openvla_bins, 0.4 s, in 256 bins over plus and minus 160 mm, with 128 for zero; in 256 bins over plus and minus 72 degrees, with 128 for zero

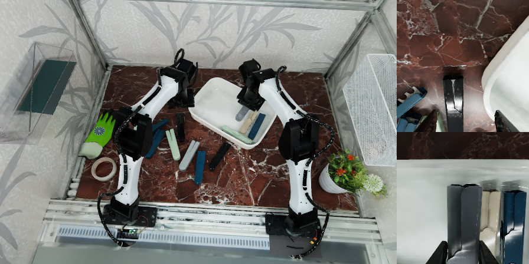R 213 -114 1033, 2 26 97, 82 55 -16, 30. L -67 -112 1020, 4 27 96, 100 -9 -1, 60. Camera 950, 1 -47 -88

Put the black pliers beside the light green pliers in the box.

127 128 128 128 128 128 53 128 128 128 128 128 129 163
